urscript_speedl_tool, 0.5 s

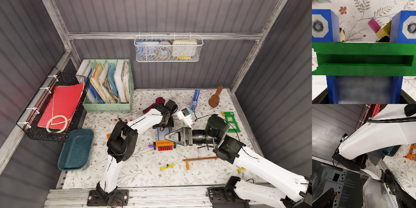R 49 556 274, -100 6 2, 7 90 43, 89. L 43 821 492, 3 95 32, 100 -5 5, 76. Camera 894, 0 78 63, 100 0 0

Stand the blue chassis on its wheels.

speedl(in_tool([0.000, 0.000, 0.000, 0.00, 0.00, 0.00]), a=5) # right
rq_move(0) # right
speedl(in_tool([0.000, 0.001, 0.001, 0.00, 0.01, 0.00]), a=5) # left
rq_move(156) # left
